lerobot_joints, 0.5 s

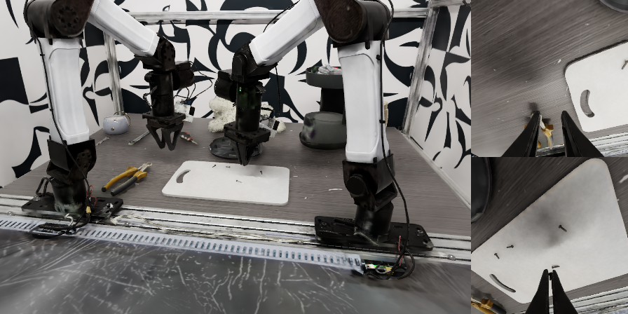R joints 53 103 70 -52 1 85, 210 -39 58, 5 6 -100, -55 -83 -8, 4. L joints -23 94 62 -55 -1 -2, 257 184 68, 1 -1 -100, -38 -92 0, 27. Camera -550 -138 393, 91 15 -39, 16 -99 0
{"right_j1.pos": 52.6, "right_j2.pos": 103.0, "right_j3.pos": 70.2, "right_j4.pos": -52.3, "right_j5.pos": 0.5, "right_j6.pos": 85.1, "right_grip.pos": 4, "left_j1.pos": -23.3, "left_j2.pos": 94.2, "left_j3.pos": 62.2, "left_j4.pos": -54.9, "left_j5.pos": -0.8, "left_j6.pos": -2.4, "left_grip.pos": 29}

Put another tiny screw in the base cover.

{"right_j1.pos": 39.5, "right_j2.pos": 121.9, "right_j3.pos": 96.1, "right_j4.pos": -50.4, "right_j5.pos": 0.8, "right_j6.pos": 60.5, "right_grip.pos": 0, "left_j1.pos": -23.3, "left_j2.pos": 94.2, "left_j3.pos": 62.2, "left_j4.pos": -54.9, "left_j5.pos": -0.8, "left_j6.pos": -2.4, "left_grip.pos": 29}
